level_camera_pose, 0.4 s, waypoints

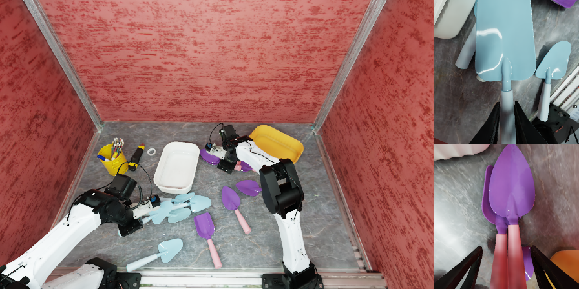R 54 855 594, -13 93 36, 41 -28 87, 71. L -266 800 293, 17 98 13, 51 2 -86, 20. Camera 892, 1 78 63, 100 -1 0
R513714398487593536541472587071 L433700323517598513551502414020

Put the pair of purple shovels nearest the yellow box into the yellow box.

R513714398487593536541472587011 L432696320516598508551499414000
